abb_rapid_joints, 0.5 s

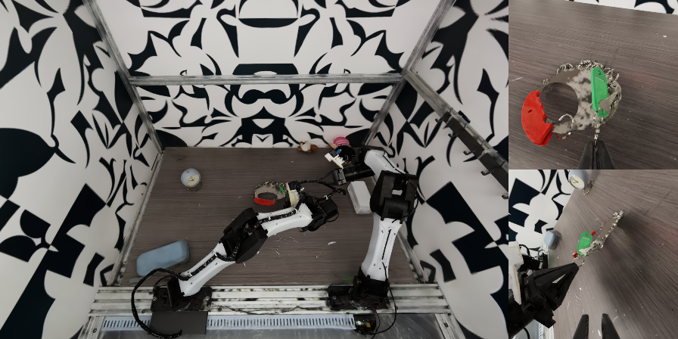R joints -10 133 109 -92 -64 -61, 408 -230 151, -1 92 -39, 56 -32 -76, 12. L joints -64 143 123 -62 -56 -79, 341 -84 101, 77 31 -55, 34 -94 -5, 1. Camera -116 62 885, 62 -1 -78, -1 -100 1
T_ROB_R: MoveAbsJ [-10.4,133.0,109.3,-92.2,-63.5,-61.1], vmax, fine, tool0;
T_ROB_R: g_MoveTo 12.1;
T_ROB_L: MoveAbsJ [-63.9,143.0,123.0,-62.3,-55.9,-78.8], vmax, fine, tool0;
T_ROB_L: g_MoveTo 1.1;

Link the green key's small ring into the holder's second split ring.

T_ROB_R: g_MoveTo 11.8;
T_ROB_L: MoveAbsJ [-63.8,143.8,123.0,-60.8,-56.8,-81.1], vmax, fine, tool0;
T_ROB_L: g_MoveTo 0.0;
